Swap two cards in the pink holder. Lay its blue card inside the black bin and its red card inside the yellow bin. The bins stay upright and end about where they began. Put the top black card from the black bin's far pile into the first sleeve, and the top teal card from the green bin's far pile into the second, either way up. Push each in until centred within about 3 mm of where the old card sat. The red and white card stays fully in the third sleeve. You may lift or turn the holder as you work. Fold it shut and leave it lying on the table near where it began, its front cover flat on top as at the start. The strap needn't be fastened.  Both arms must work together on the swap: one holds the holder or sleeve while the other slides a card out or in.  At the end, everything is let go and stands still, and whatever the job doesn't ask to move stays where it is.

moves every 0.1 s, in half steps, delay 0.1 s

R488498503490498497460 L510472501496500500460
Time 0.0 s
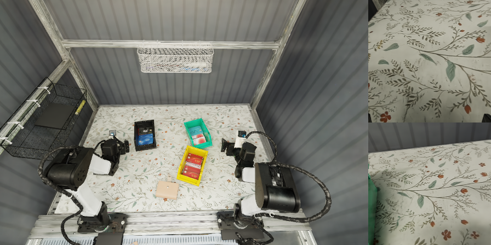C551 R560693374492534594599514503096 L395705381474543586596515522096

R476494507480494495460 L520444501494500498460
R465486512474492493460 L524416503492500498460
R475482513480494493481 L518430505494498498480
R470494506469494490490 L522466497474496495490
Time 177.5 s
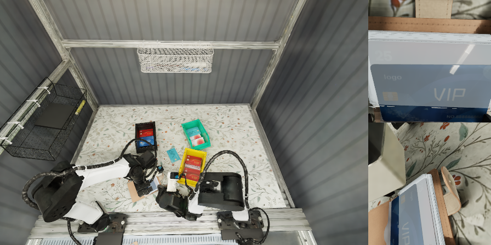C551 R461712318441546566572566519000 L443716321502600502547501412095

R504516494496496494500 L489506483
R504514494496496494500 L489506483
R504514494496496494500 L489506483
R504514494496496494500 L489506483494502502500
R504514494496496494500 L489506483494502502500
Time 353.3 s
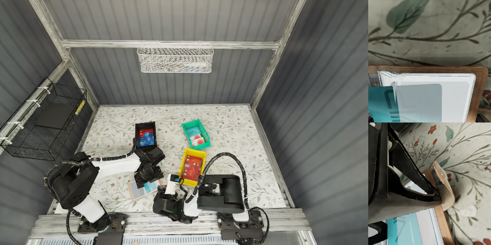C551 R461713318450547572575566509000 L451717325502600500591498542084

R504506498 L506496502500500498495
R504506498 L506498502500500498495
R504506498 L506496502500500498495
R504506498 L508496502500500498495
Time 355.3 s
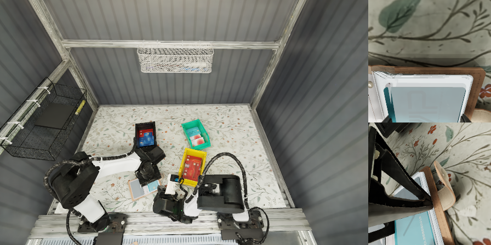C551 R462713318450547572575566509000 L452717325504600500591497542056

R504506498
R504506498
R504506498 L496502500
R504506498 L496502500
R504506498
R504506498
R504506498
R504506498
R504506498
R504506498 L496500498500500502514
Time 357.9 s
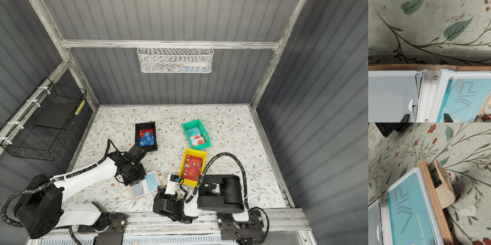C551 R461713318450547572575566509000 L438707323516598509586482547030

R504504500 L477490487516514463500
R504504500 L477492485518512463500
R504504500 L485488489520514465500
R504504500 L496488492518516467500
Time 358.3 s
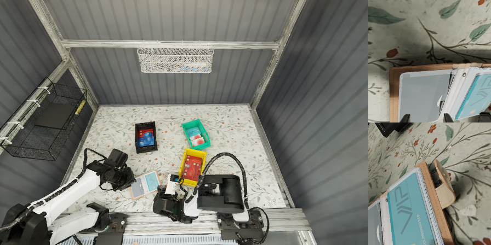C551 R461713318450547572575566509000 L430707320530594515582467546030

R504504500 L496492492516516469500
R504504500 L496492492516514471500
R504504500 L497490490516514473500
R504504500 L497488490516514473500
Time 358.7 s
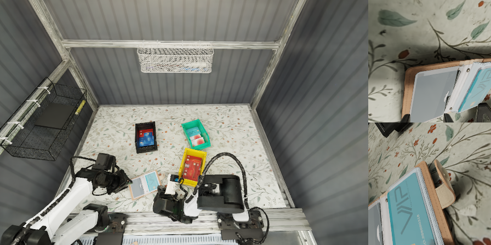C551 R461713318450547572575566509000 L426707318541589519578455544030

R504504500 L497488490515514475500
R504504500 L497490488517514475500
R504504500 L499492488518516473500
R504504500 L499496488520516473500
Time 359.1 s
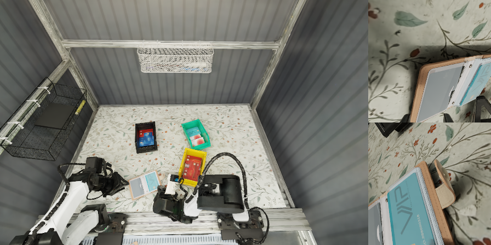C551 R461713318450547572575566509000 L423707317549584523573446543030

R504504500 L500498492520516473500
R504504500 L508506494517516479500
R504504500 L514508499517514485500
R504504500 L516506505517512491500
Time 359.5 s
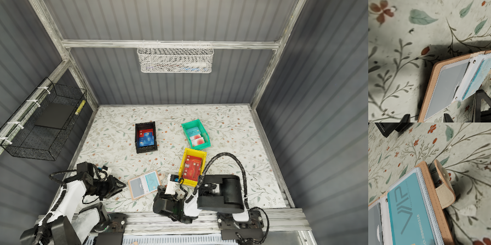C551 R461713318450547572575566509000 L420709314557579524568439540030

R504504500 L511506511516508493500
R504504500 L507506516516506495500
R504504500 L507508516516506495500
R504504500 L507504514514504495500
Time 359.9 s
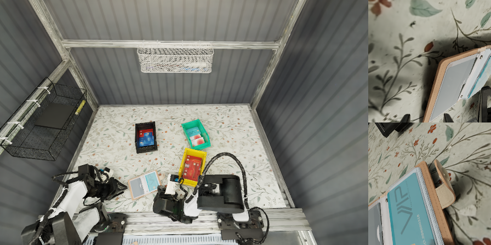C551 R461713318450547572575566509000 L421712314558578524568437537030

R504504500 L507498514514504495500
R504504500 L507492516514504495500
R504504500 L507492514512504495500
R504504500 L507492514512504493500
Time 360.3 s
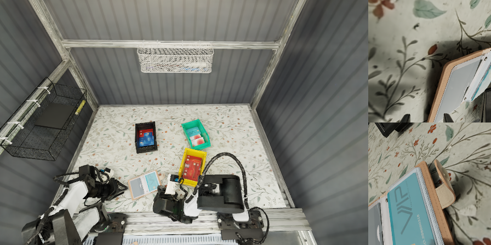C551 R461713318450547572575566509000 L421713314558578524569437536030

R504504500 L507492514512502493500
R504504500 L505492510510502495500
R504504500 L504494506506500496500
R504504500 L502496504
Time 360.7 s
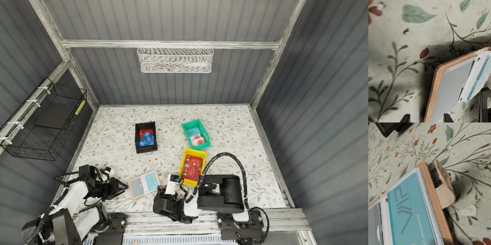C551 R461713318450547572575566509000 L422712315560575526568434533030

R504504500
R504504500
R504504500
R504504500
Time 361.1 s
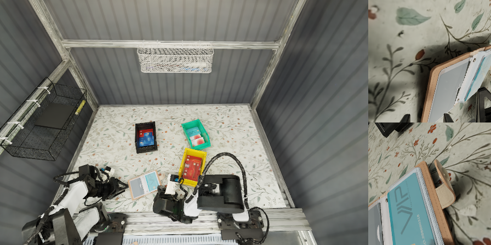C551 R461713318450547572575566509000 L422712315561574527567433532030

R504504500 L504510504
R504504500 L507518510
R504504500 L515518517
R504504500 L519514521
R504504500 L519506525
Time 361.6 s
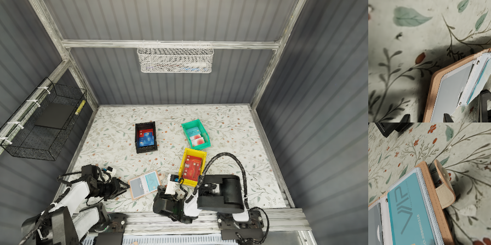C551 R461713318450547572575566509000 L424714316562574526567433532030

R504504500 L519504525502494502500
R504504500 L513490523502494504500
R502502500 L509478521500492504500
L507468518500492504500
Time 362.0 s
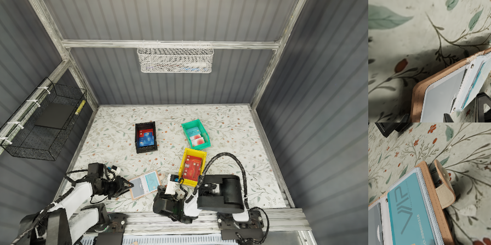C551 R461713318450547572575566509000 L428714318563574525567433531030

R500500500 L511458521500494504500
L515454523
R498498500 L515456521500494502500
R500496498 L521456523498494504500
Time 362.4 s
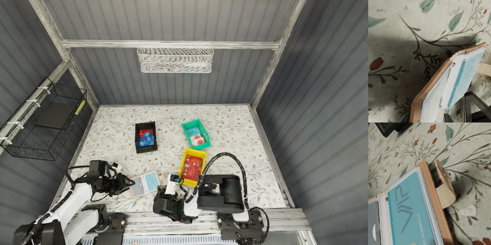C551 R461713318450547572575566509000 L431709319562574526567433531030

R500492496 L527454526498492504500
R503488488 L536452532500492504500
R507484480 L538454536500490504500
R518476469498498494540 L534464540499488510500
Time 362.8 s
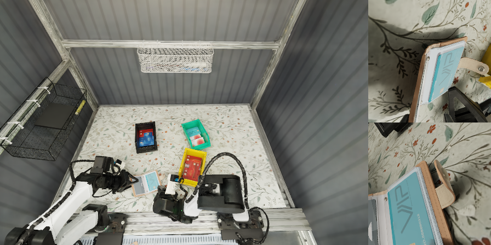C551 R462713318450548572575565509000 L436704320563575522568434531030

R525470453496496492540 L528472542499488514500
R533460456493490482540 L526480544499486520500
R536452468489486473540 L524484541497486526500
R536446474486482467540 L529488546496488534500
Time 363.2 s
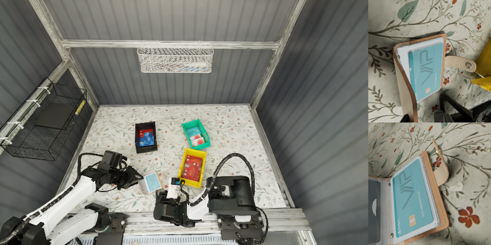C551 R466712311451555568581557511055 L442701322558579518572439533030

R534442474484478465532 L535492550494488542500
R524436473486476467515 L537502548491488548500
R515424477486476471506 L537510546489486549500
R515418479487476473500 L532518542489486551500
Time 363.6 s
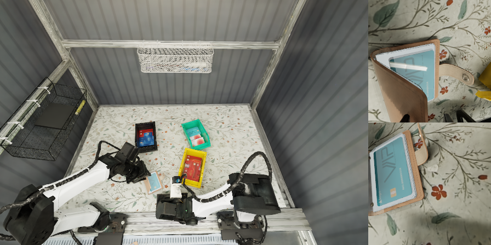C551 R474709306460573556591537517096 L451702327543590511583456535030

R515420481487478473500 L526524538491486550500
R507430488493484486500 L511518527496486538500
R504434492495486490500 L501518520498488528500
R500436494496486494500 L497518516501490522500
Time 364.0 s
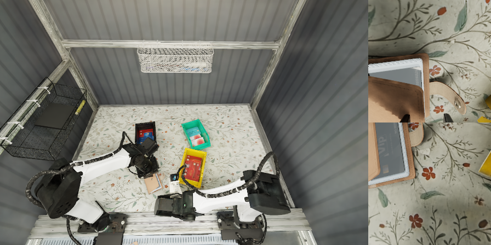C551 R479705302471585545595520524096 L457706331525597505589475539030

R492428496496488498500 L503520518503492518500
R482424497498490504500 L507518516503494516500
R476432503501494512500 L507512518505494512500
R474440507505496518500 L507508520508494508500
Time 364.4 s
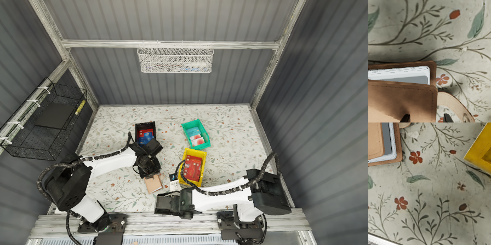C551 R483703300479590538595509529096 L457710331518598502590483541030

R469444510507500522500 L505506520510496507500
R463442512509502525500 L507508520510496507500
R461442514509502527500 L507512518508496506500
R459442514509502527500 L505514516508496506500
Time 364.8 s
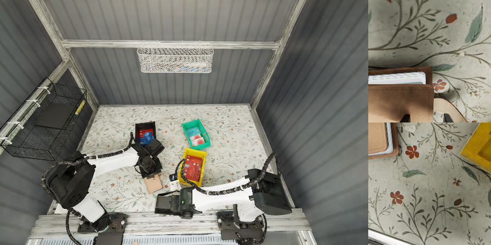C551 R484702299481591537595507531096 L458711332517598502590483541030

R461448514509502525500 L503510514508496506500
R469462512507502518500 L503510514508496506500
R481482511505502510500 L501510514506498506500
R492494508504502504500 L501508514506498506500
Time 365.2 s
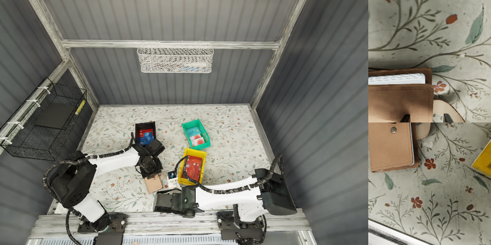C551 R480696300473588538594516531096 L458712332517599503589484542030

R496498506 L501510514506498506500
L501508514506498504500
L503508516508498504500
L503508514506498504500
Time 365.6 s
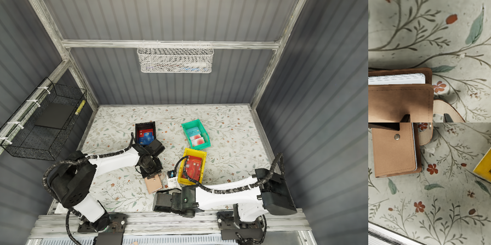C551 R479695301472587540594517530096 L458712332517599503589484542030

L501508514506496504500
L501510514506496506500
L499500510506498506500
L500492506506498506500
L494472502508498504500
L486452497508498504500
L460438494508498502540
L440430493508496500540
L438444495506498500540
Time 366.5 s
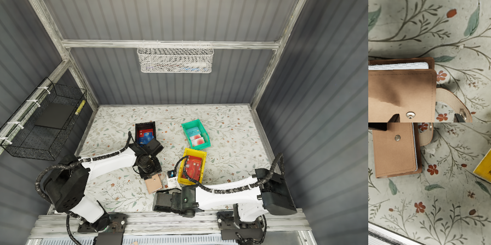C551 R479695301472587540594517530096 L457706331518598505589481541058

R487506511494498496500 L423462488504500502527
R475510525490496491500 L415476481502502502518
R468514530487494487500 L413478481502504502505
R462522530481488483500 L413472485504504498500
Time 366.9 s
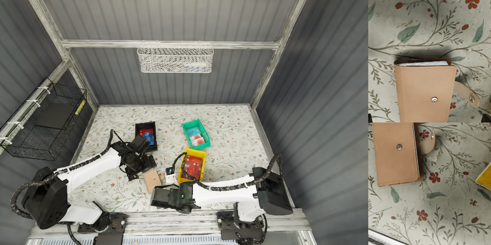C551 R476695305473588540594516529096 L446699331522597508587477544095

R460528530475484481500 L415470487504506496500
R469526522477484481500 L431480486502508498500
R469530522473484478500 L435480482502510498500
R465532524471482476500 L433480480502512498500
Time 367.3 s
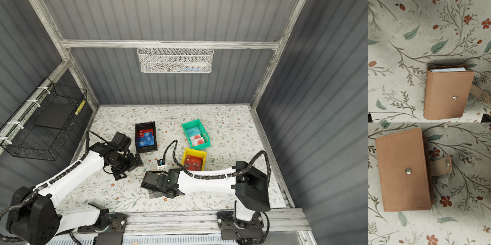C551 R468697313478592532595512530096 L433695331526596512585472545095

R473528515475484481500 L447484483500510500500
R475532519473484478500 L445482483502510500500
R475532517469482476500 L447480483502512498500
R477528511475486481500 L455482487502508498500
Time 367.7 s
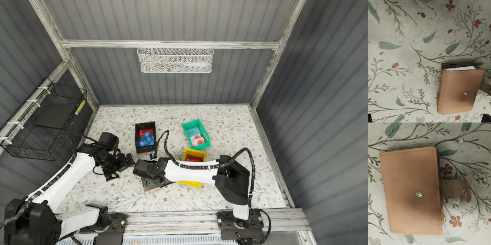C551 R461699320483596522594508534096 L424692330529595512584469544095

R483530515475488481500 L457480488502508498500
R494530506473488476500 L465478488502510498500
R483526509473488478500 L460474492504508498500
R496528500477490481500 L472476496506508500500
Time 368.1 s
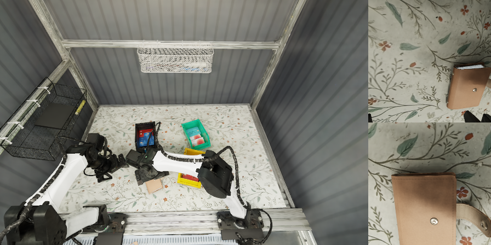C551 R453701327488598515593506537096 L416691328532594512583467544095

R508528492477490481500 L478476499506510500500
R511524487479492481500 L480478499506508500500
R502522492481492485500 L478476501504506500500
R504524492481494485500 L480480501504504502500
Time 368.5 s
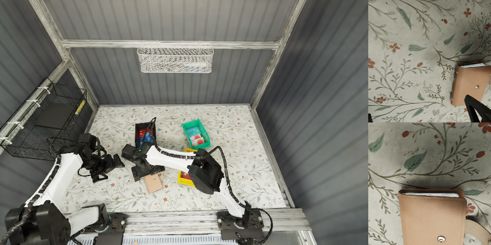C551 R450702330492599509592504540096 L412690327533593513583464542095

R509524490481496485500 L484482499504506502500
R509524488483496485500 L484484499
R509524488483496485500 L484484499502504500500
R509522488483496485500 L484482501
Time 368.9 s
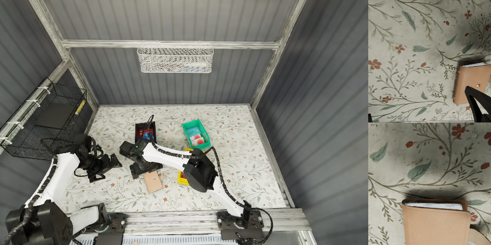C551 R448703332494600506591503541096 L410688327534593514583463541095

R511522485485496487500 L488486501
R517522481485498487500 L494488502
R519520477487498489500 L496488502
R515518479486498491500 L496488502
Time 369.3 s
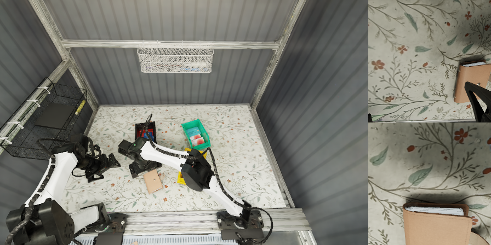C551 R447703333497600504591501542096 L409688327535593514583462540095

R513520481488498491500 L496488502
R513518481488500493500 L496488504
R511516485490500493500 L496492502
R509512488494500496500 L496496500
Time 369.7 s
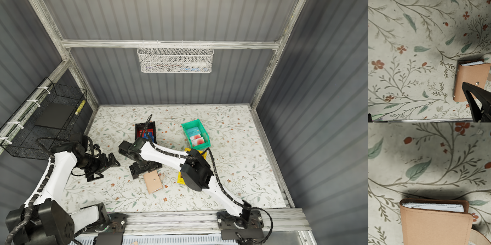C551 R448705332498600501590501543096 L409686327535593514584462540095

R506510492
R504506496
R504506496
R504506498
